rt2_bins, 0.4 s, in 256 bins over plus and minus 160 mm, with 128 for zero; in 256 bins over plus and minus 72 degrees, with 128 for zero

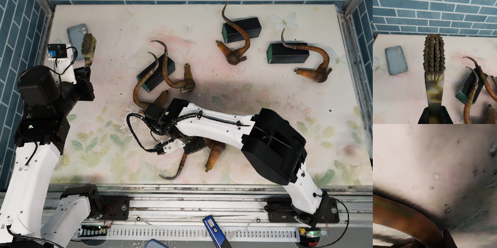R 212 1 14, 11 -27 -96, 93 36 1, 20. L 341 307 215, 88 -11 -46, -7 -99 10, 14. Camera -30 22 843, 34 2 -94, 1 -100 -1

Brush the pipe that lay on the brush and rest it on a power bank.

0 129 128 157 128 128 128 255 128 128 128 128 128 128 255
